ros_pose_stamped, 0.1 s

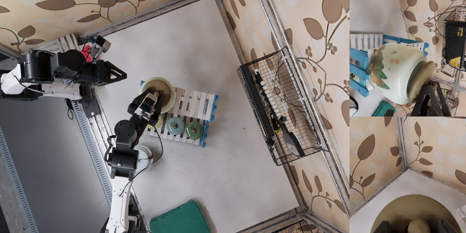R 308 135 409, 73 62 -28, 62 -78 -10, 46. L 227 228 434, 75 -31 -58, 54 -22 82, 30. Camera 326 3 1296, 2 5 -100, 93 -36 0
right_pose: {position: {x: 0.3075, y: 0.1349, z: 0.4094}, orientation: {x: -0.765, y: -0.238, z: -0.550, w: 0.236}}
right_gripper: {position: 0.0461}
left_pose: {position: {x: 0.2268, y: 0.2280, z: 0.4338}, orientation: {x: 0.737, y: 0.496, z: 0.255, w: 0.382}}
left_gripper: {position: 0.0300}

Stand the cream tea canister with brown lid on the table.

right_pose: {position: {x: 0.3158, y: 0.1414, z: 0.4155}, orientation: {x: -0.755, y: -0.234, z: -0.557, w: 0.256}}
right_gripper: {position: 0.0455}
